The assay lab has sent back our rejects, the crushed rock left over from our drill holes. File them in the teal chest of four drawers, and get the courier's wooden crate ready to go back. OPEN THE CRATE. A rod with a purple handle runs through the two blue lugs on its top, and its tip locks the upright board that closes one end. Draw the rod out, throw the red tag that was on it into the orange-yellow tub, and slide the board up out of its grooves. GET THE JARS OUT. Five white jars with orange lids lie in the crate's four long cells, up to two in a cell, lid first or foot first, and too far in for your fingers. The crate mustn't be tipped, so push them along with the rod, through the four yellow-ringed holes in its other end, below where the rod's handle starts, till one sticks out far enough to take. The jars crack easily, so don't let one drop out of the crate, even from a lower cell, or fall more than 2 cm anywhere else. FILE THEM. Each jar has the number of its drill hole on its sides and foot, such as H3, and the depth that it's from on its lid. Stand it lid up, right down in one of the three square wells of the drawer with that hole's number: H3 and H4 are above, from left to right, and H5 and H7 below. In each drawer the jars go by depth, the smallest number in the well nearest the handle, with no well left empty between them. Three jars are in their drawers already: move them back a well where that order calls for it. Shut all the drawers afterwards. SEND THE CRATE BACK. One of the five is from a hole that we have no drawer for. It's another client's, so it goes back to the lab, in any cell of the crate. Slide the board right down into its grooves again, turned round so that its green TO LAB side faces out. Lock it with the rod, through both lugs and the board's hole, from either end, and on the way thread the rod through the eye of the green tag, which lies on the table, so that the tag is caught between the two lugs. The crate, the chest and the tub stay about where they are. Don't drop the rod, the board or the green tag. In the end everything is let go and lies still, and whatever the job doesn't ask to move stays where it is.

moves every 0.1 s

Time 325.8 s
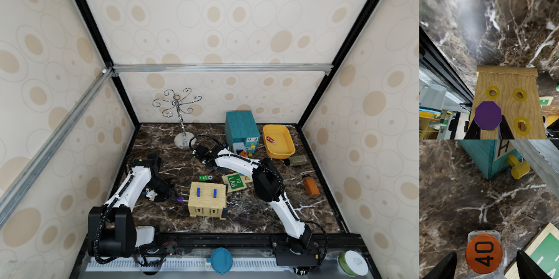C550 R520710378529582550587499451064 L467694322554583486508512599017

R499504505
R499503504
R499502503
R500502503499499501492
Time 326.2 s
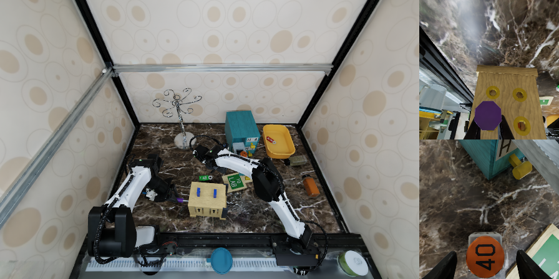C550 R520711378529582550587499451062 L467694322554583486508512599017

R500502503499499501492
R500501502499499501484
R499501501499499501484
R498501500499499501484
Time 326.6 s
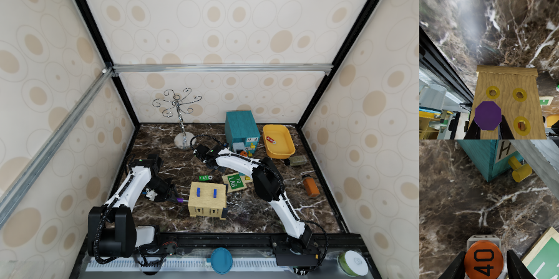C550 R520711379529582550587499451041 L467694322554583486508512599017

R498501499499500501484
R498501499499500501484
R498501499499500501484
R498500499499500501492
